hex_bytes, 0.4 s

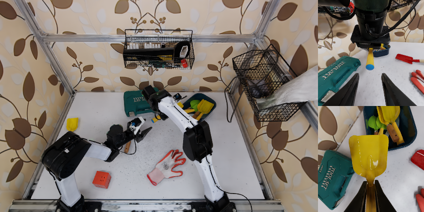R 38 749 589, 30 83 46, 57 23 -79, 17. L -70 749 503, 77 11 63, 61 20 -77, 53. Camera 889, -1 76 64, 100 1 0

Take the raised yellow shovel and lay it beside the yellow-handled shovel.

8077F87F4806801806FFF8067FF7FD8008008006D4
